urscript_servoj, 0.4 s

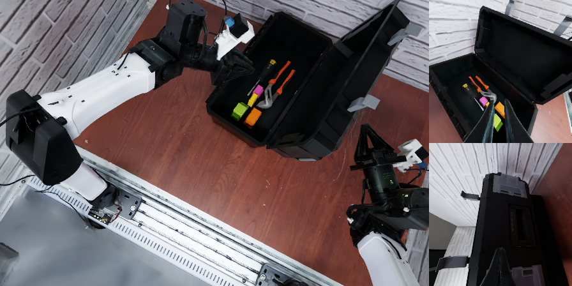R joints -6 90 38 52 -41 90, 434 -245 227, 83 56 -2, -2 0 -100, 0. L joints -14 103 81 -10 44 10, 455 69 238, 42 -82 -38, -82 -53 22, 14. Camera 143 3 754, 20 10 -97, 44 -90 -1
servoj([-0.1032, 1.5767, 0.6668, 0.9056, -0.7120, 1.5770]) # right
rq_move(255) # right
servoj([-0.2521, 1.7967, 1.4187, -0.1672, 0.7645, 0.1782]) # left
rq_move(214) # left

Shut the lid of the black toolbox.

servoj([-0.2099, 1.8253, 1.4738, 0.2091, 1.0730, 0.1228]) # left
